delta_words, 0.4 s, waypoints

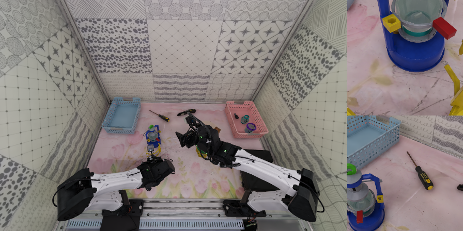R 60 615 410, -54 38 75, 81 0 58, 85. L -110 785 342, -17 53 83, 98 2 19, 4. Camera 886, 1 77 63, 100 -1 0

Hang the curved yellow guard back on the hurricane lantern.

R right 0 tipaway 0 L right 43 up 3 away 39 tipaway 3 tipright 4 close 4
